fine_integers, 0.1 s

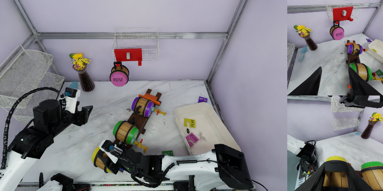R 114 110 222, 45 85 -27, 88 -47 0, 44. L 277 198 330, 85 -32 -43, -35 -94 0, 64. Camera -126 -55 884, 64 -1 -77, -2 -100 0
11421,10964,22190,-18003,-10826,-13621,4399,27708,19846,32975,24643,-4469,15607,6363

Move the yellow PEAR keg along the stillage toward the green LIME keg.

11406,10640,20790,-18055,-10839,-13742,0,27713,19840,32988,24639,-4469,15611,6354
